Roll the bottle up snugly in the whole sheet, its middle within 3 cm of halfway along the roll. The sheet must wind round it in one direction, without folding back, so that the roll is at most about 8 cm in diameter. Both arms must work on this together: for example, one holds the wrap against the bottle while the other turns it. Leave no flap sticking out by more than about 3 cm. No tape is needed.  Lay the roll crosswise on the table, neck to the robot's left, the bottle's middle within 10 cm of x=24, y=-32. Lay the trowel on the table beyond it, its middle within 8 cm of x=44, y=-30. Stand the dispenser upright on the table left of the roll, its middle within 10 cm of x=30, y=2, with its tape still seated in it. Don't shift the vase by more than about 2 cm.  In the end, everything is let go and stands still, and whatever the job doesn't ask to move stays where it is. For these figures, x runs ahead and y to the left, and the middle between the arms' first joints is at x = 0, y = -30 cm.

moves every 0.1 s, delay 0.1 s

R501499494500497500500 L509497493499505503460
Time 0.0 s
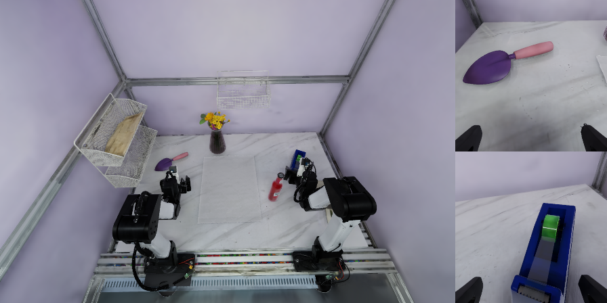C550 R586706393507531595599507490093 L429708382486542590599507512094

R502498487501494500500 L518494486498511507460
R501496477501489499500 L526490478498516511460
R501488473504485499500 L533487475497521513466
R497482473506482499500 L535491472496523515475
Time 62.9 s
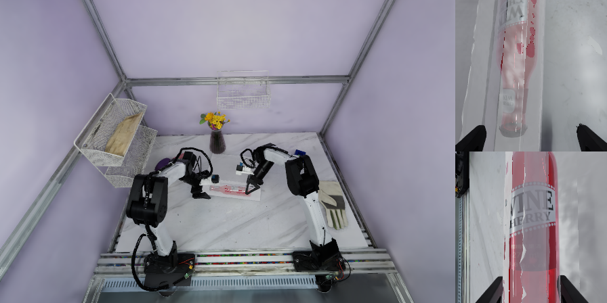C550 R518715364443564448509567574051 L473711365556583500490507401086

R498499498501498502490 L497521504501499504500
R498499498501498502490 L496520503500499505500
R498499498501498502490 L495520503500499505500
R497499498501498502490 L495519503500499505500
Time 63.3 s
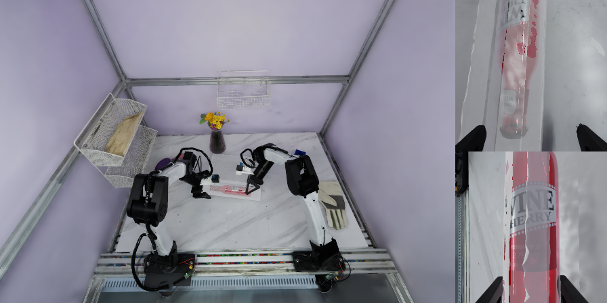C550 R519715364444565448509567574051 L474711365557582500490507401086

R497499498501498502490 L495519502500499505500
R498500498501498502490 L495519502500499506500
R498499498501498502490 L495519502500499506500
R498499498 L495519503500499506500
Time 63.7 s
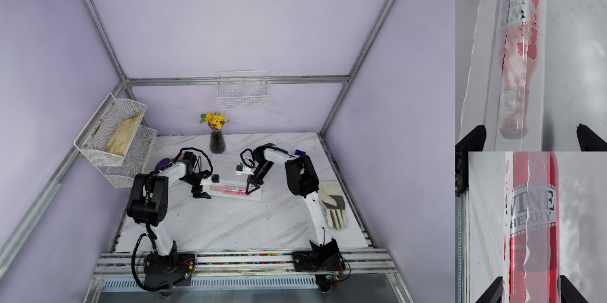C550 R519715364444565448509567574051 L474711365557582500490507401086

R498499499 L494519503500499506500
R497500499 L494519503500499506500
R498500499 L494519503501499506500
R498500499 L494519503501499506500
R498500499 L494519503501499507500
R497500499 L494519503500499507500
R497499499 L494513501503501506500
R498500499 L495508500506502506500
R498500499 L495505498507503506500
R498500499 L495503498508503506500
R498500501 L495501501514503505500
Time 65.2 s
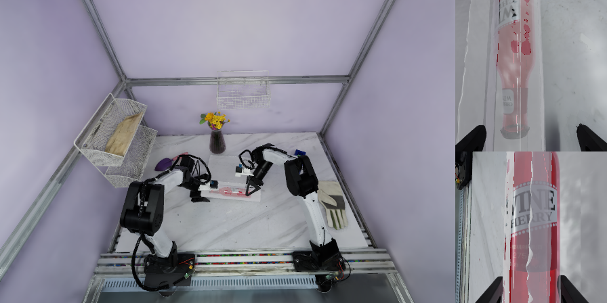C550 R518715361446564446503566575052 L473711361558581508488519403086

R500501507499506499490 L500493520526499501500
R501501507499506499490 L501494520523499501500
R502502506499505498490 L501494519520499501500
R503502506499504497490 L501493517516500501500
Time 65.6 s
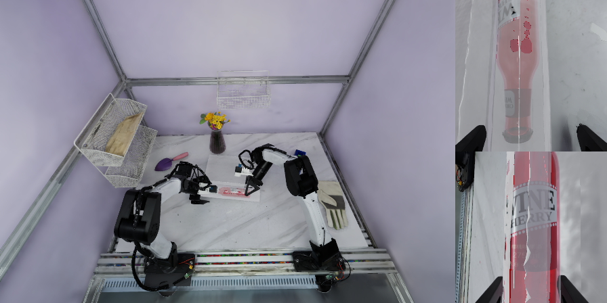C550 R517715362444563446502566575052 L472712362558579521488534407086

R504501505499503497490 L501491516513500501500
R505501504500502497490 L501490514511500502500
R505502503 L501491512510499502500
R505502502 L501491510509499502500
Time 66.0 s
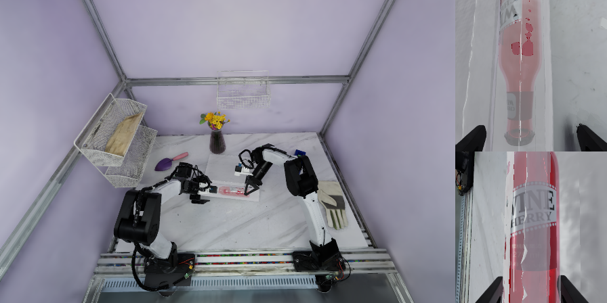C550 R517715362443563447504566575052 L472712363558577525488539409086

R504501501 L501493509508499501500
R504501500 L500494507506499501500
R504501500 L500497506504499500500
R504501499 L500498504
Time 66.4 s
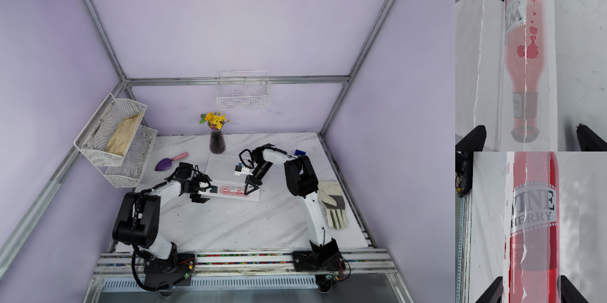C550 R517715363443563448505567574052 L473711365557577529487544411086

R504501499 L500498503
R504501499 L500498503
R504501499 L500498502
R503501499
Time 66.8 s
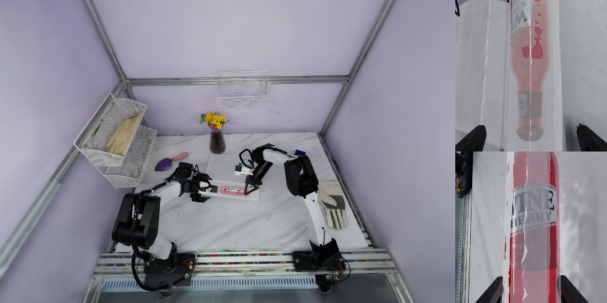C550 R517715363443563448506567574052 L473710366558575532488547413086

R503501499 L499503497497500501500
L499505494495500500500
L499505493495500500500
L500504494495500500500
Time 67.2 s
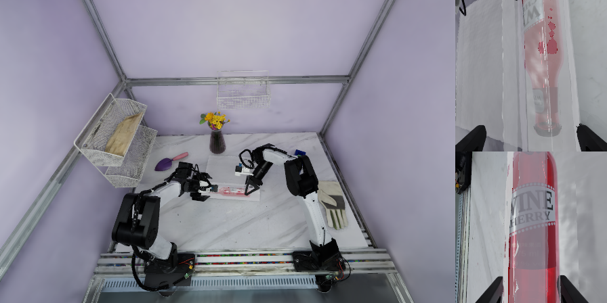C550 R517715363444564447504566575052 L473709367557575534488549414086

L500503495496500500500
L501502497
L501501499
hold
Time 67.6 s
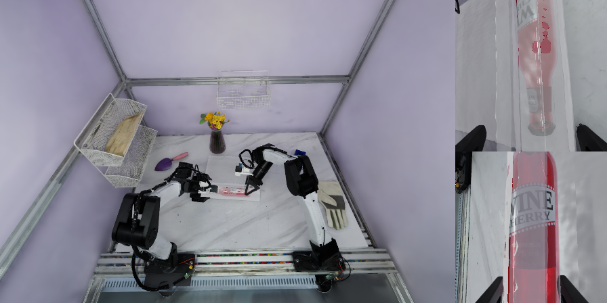C550 R517715363444564447504565576051 L472710366557576532488546412086

hold
hold
hold
hold
hold
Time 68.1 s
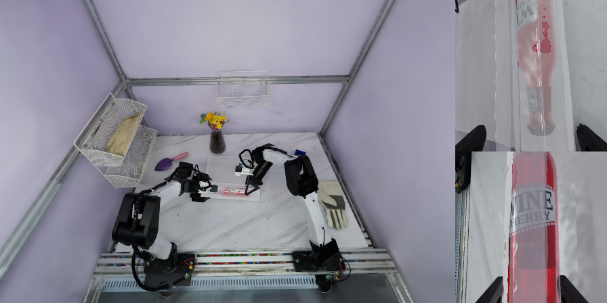C550 R517715363444564447504565576051 L472710366557576531488545412086

hold
hold
R500500499 L499499494495496500500
R500501499 L498498489490491501500
R500502499 L498495481484493502500
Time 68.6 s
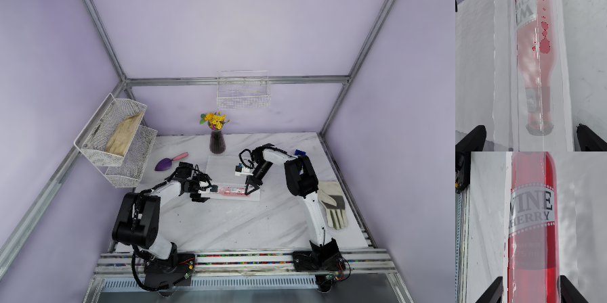C550 R517715363444564447504565576051 L473710365556577530489543410086

R500503499 L497491476480496503500
R500504499 L496487478480498503500
R500504499 L496489478480499503500
R500504499 L497497481481499502500
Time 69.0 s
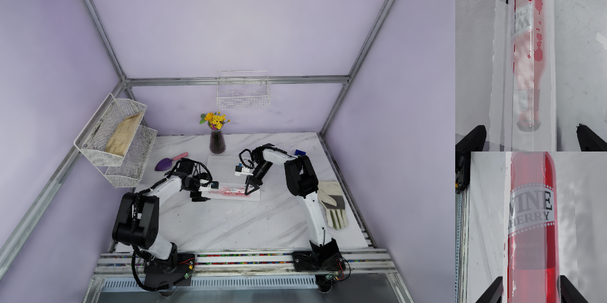C550 R517715363444564447505565575051 L473706362554581521493529405086

R500504499 L498504485483500502500
R500504499 L499509490487500501500
R500504499 L499509494492500500500
R500504499 L499507498495500499500
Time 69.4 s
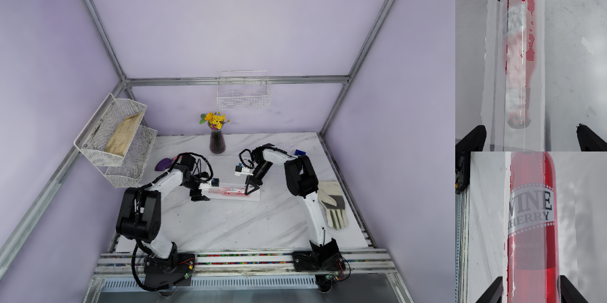C550 R517715363444564448505566575051 L473707361552585510493516402086

R500504499 L500504501497500499500
R501504499 L501502504
R501504499 L501500506
R501504500 L500499507
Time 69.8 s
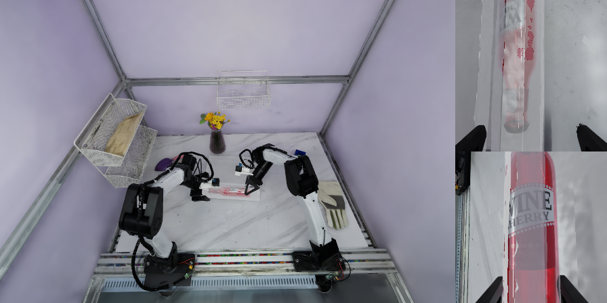C550 R517715363444564448506566575051 L473709361552585507493513401086

R501504499 L500499509
R501504500 L500499508
R501504499 L500499510
R501504499 L499499512
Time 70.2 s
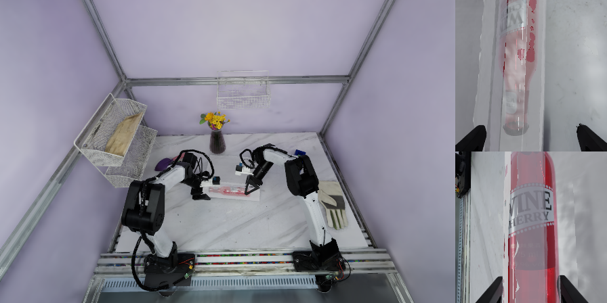C550 R517715363443563448507567574051 L473709362552585505492510401086

R501504499 L499499512
R501503499 L499498511503500499500
R501503499 L498498510504500499500
R501503499 L498498510504500499500
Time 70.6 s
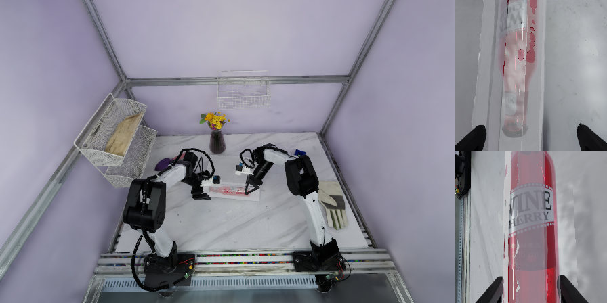C550 R517715363443563448508567574051 L474709363552585503492508401086

R501503499 L498498510505500499500
R501503498 L498498510505500499500
R501503499 L498498510504500500500
R501503498 L498498509504500500500
R501503498501497501490 L498498509504500500500
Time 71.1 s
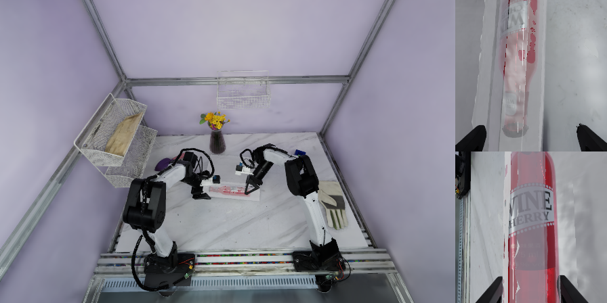C550 R517715363442563448508567574051 L474709363553585503492508401086

R501503498501497501490 L498498508504500500500
R500503498502497501490 L498498507504500501500
R500503498502497501490 L499499506503500501500
R500503498502497501490 L499499505
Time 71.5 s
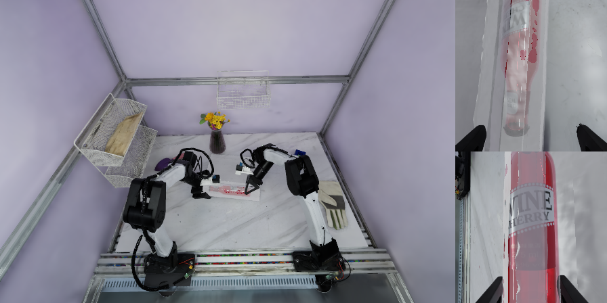C550 R517715364442563448509568573051 L474709364554584504492510401086

R500503497502496501490 L499499503
R500503497502496501490 L499499502
R500503497502496501490 L499500501
R500503497502496501490 L499499501
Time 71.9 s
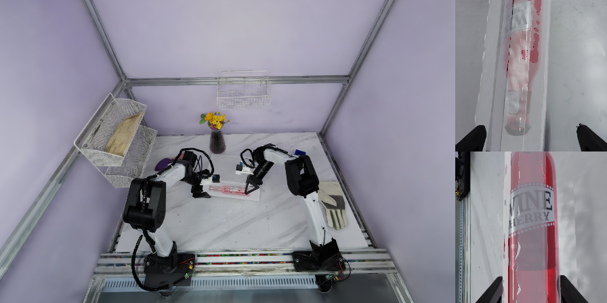C550 R518715364442563449509568573051 L474709365554584505492511401086

R500503497502496501490
R500503497502495501490
R500503496502495501490
R500503496502495501490
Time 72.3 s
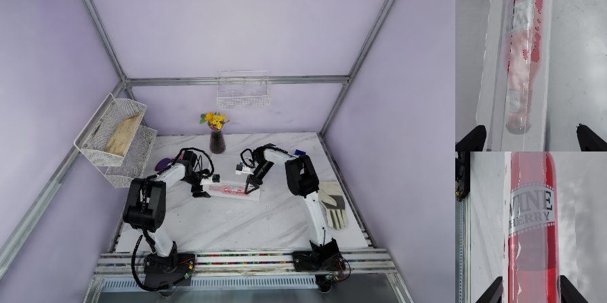C550 R518715364442563449510568573051 L473708366553585506492512401086

R500503496502495501490
R500503496502495501490 L499501501499504500500
R500503496502495502490 L498502503499508500500
R500503496503495502490 L499504506499507499500
R500503496503495502490 L500506509500504499500
R500503495503494502490 L501508509
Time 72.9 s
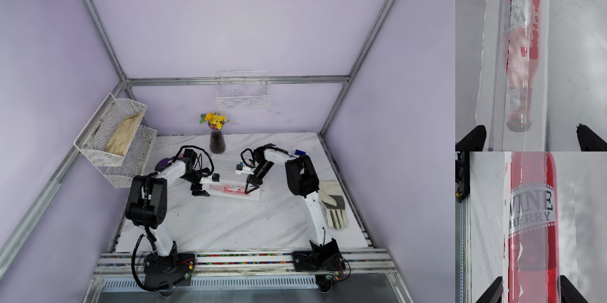C550 R518715364441563449511568572051 L473708367552585503487512402086

R500503495503493502490 L501509509
R500503494504493502490 L501512509498500499500
R499503494504492502490 L501515508
R499503494504492502490 L501516506498499499500
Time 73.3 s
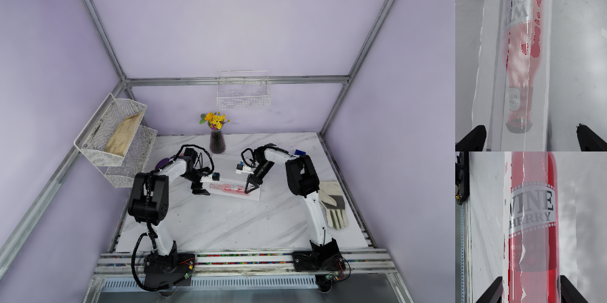C550 R518715365441563450513569571051 L473710369552585502486512402086

R499503493504491503490 L501516503497499499500
R499503493504491503490 L501515501497499499500
R499503492504491503490 L501516499496499499500
R499503492505491503490 L501516497495500499500
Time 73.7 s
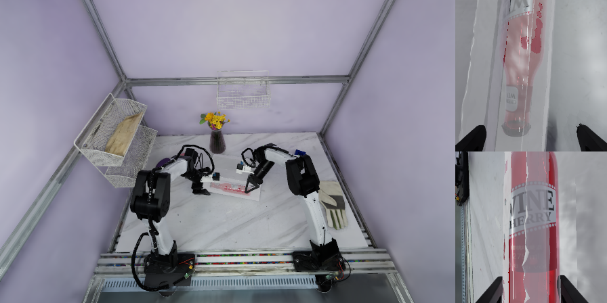C550 R518715365441563450514569571051 L473712370552585502486511402086

R498503492505490503490 L500516495495500499500
R498503492505490503490 L500516493495500500500
R498503492505490503490 L500516493495499501500
R498503492505490504490 L500516493495499501500
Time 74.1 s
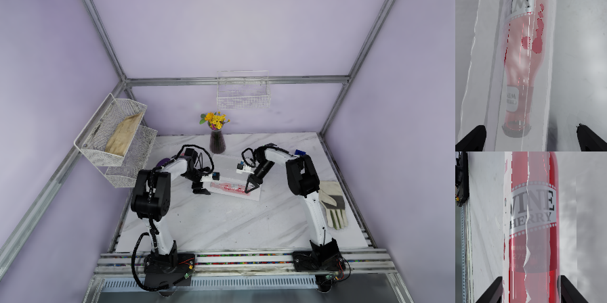C550 R518715365441563450514569571051 L473712371554584502486511402086

R498503492505490503490 L500516493495499501500
R498503492505490503490 L500516493495500501500
R498503492505490503490 L500516493495500501500
R498503492505490504490 L500516492495500501500
R498503492505490504490 L500516493495499501500
R498503492505490503490 L500516492495499501500
R498503492505490503490 L500516492495500501500
R498503492505490504490 L500516492495500501500
R498503492505490503490 L499516492495500501500
R498503492505490503490 L500516492495499501500
R498503492505490504490 L499516492495500501500
R498500492504490503490 L499512492495500501500
R499497491504490503490 L499509492495500501500
R498496492505490503490 L499503493495500501500
R498496492505490504490 L499497493495500501500
R499495491505489504490 L499489493495499501500
R500495490505489504490 L499482493496499501500
R502495487505488504490 L500475494497499501500
R504495484506488504490 L502470494
